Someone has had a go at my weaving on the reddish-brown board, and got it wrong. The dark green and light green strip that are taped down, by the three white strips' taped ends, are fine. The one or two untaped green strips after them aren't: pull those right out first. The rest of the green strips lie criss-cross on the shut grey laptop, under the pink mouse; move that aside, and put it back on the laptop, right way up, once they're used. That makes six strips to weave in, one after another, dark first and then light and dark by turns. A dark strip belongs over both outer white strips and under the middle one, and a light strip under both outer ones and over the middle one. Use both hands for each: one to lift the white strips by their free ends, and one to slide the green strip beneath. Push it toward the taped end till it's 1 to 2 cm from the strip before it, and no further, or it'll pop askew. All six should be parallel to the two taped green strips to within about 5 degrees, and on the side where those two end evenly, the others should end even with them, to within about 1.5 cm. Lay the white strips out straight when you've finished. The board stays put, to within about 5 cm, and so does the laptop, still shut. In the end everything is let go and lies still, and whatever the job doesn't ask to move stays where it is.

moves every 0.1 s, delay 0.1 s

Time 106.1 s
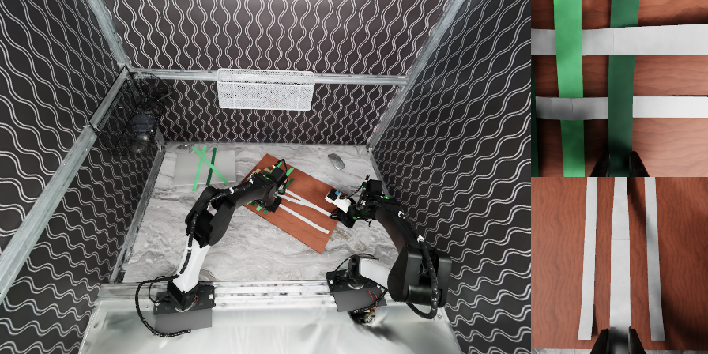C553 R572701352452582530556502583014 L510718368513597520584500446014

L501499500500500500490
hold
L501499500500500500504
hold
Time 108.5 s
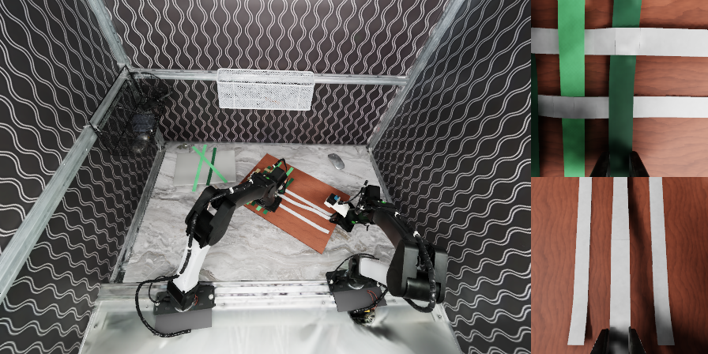C553 R574710351453583530555501583014 L510718368513597520585499448014

R501522498 L501502499500503500500
R501517498 L501502499501503500490
R500515498 L501502499
R500511498 L501502499500503500504
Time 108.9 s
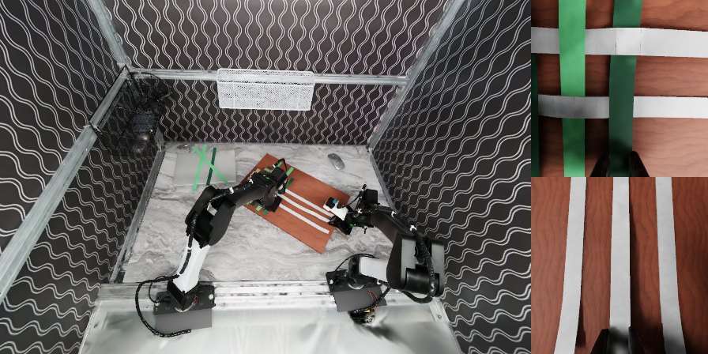C553 R574715351453583530555500584014 L510718368513597520586499448014

R499509498 L501502499
R499507498 L500502499
R499506497 L500502499500502500490
R499507496 L500502499
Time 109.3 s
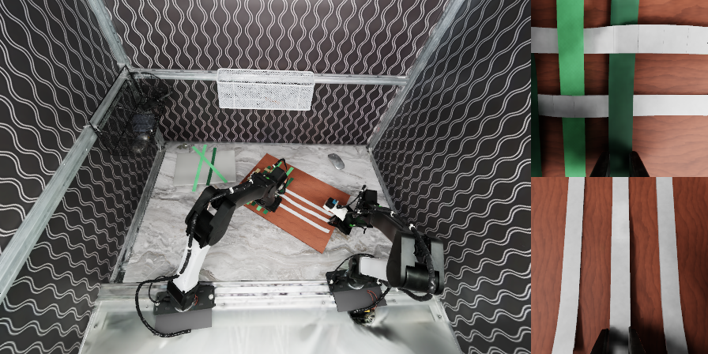C553 R574716351453583531555499584014 L511718369513597521585500447014

R499507495 L500502499500501500504
R499506496
R498503496
R498501497 L500500499500500500490
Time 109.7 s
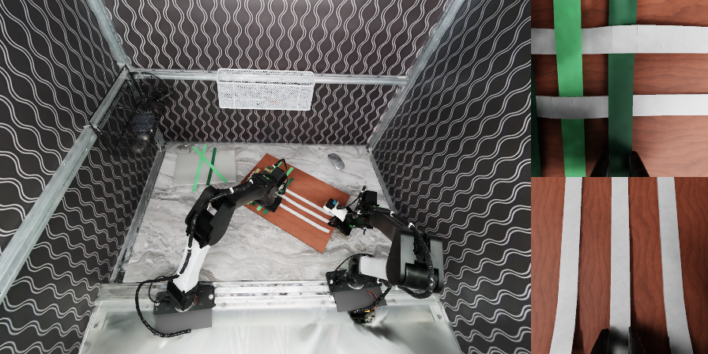C553 R575717351453583531555500583014 L511718369513597521584500446014

R498501497
R498501497 L500500500500499500504
R498501497
R498501497
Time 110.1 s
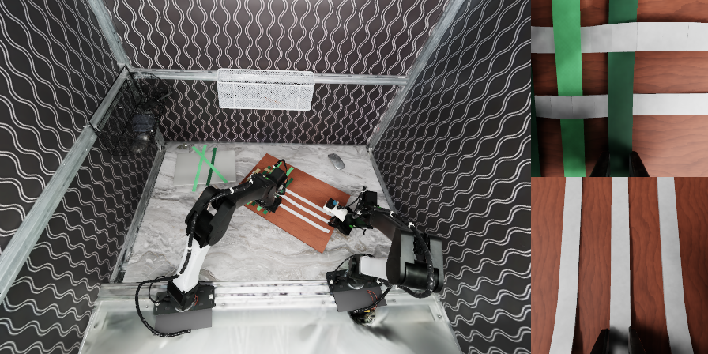C553 R575717351453582532555500583014 L510718368513597521584500446014

R498501497 L500499500500500500490
R498501497
R498501497 L500499500500500500504
R498501497
